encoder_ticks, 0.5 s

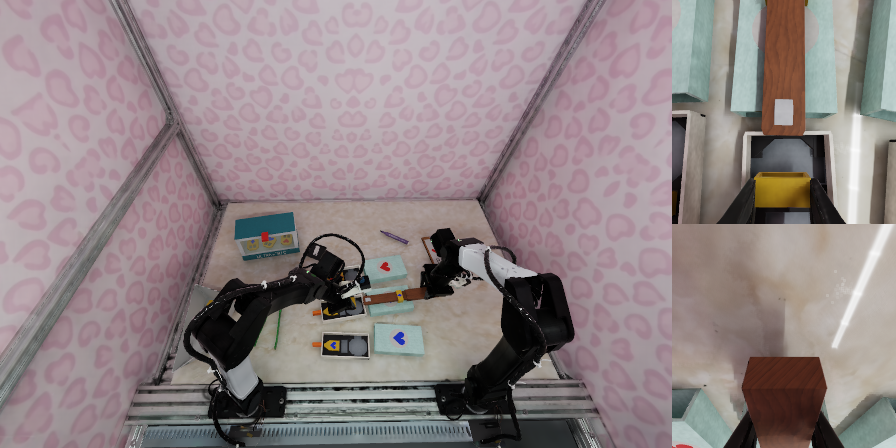R joints 8 98 65 -55 -12 91, 294 -227 50, -2 21 -98, -99 -12 -1, 34. L joints -37 99 54 -17 25 39, 264 17 45, 8 -58 -81, -99 -14 1, 35. Camera -112 66 893, 64 0 -77, -1 -100 0
2141,3166,2783,1422,1912,3085,34,1627,3172,2663,1851,2330,2490,35

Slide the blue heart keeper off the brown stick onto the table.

2141,3166,2783,1422,1912,3084,0,1770,3049,2716,1638,2384,2593,0
